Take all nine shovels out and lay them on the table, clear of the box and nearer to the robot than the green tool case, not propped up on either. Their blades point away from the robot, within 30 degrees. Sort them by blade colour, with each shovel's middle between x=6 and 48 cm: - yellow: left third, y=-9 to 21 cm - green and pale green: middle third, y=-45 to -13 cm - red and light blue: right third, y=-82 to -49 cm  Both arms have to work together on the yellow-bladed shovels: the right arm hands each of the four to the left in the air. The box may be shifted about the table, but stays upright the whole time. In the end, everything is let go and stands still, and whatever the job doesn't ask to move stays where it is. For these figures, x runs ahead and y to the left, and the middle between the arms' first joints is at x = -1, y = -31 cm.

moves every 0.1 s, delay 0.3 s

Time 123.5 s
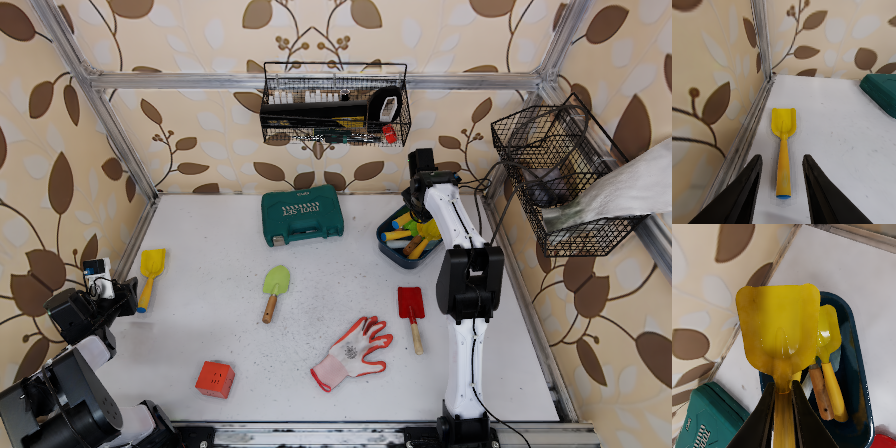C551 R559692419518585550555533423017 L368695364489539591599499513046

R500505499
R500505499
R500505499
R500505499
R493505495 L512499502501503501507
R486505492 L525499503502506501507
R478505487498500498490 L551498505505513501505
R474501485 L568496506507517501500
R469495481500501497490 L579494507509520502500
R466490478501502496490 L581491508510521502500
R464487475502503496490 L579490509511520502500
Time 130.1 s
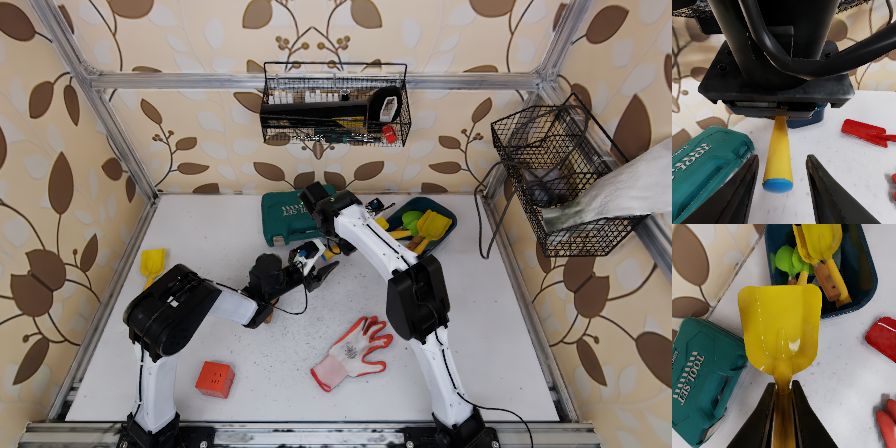C551 R511693393532583545556522420016 L496695383579511561559519421053

L499499502501500500460
L499499503501500500460
L499498503501500500465
L501499501501501500477
L501499500501501500477
L501499501501501500477
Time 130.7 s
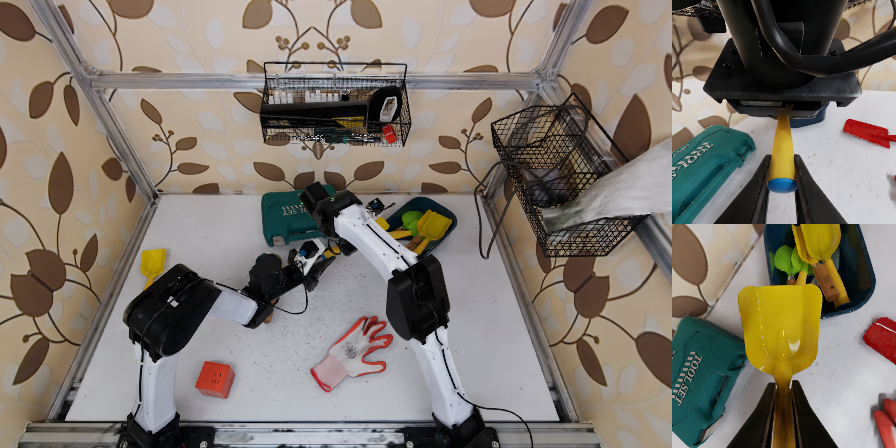C551 R511694393532583545557521420016 L496695383578511562559519422024

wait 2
R499499501500500500514
R499499500500500500514
R499500500500500500512
R500503499 L500497500
R500504498 L500494500
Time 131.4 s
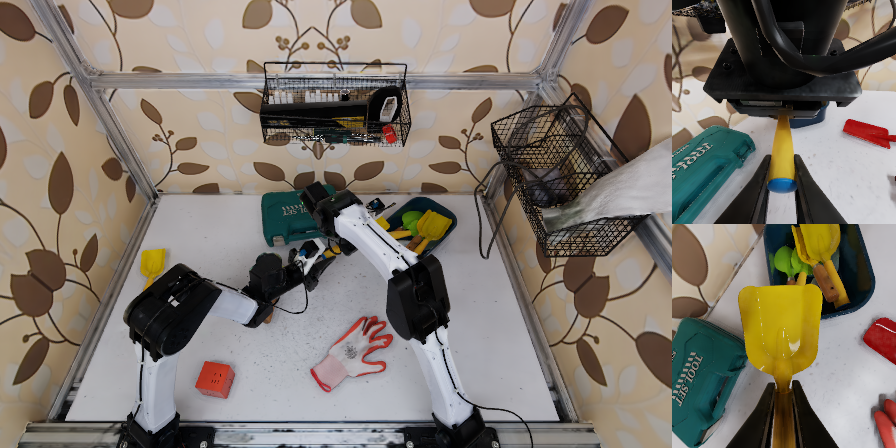C551 R511693394532583546556522420028 L496696383578511561559519421024

R500503498 L500494501
R497493493 L500494501
R494483487 L500494501
R492471483 L500494500
R493466478 L500495500
R505479484495499498500 L488496499500496499490
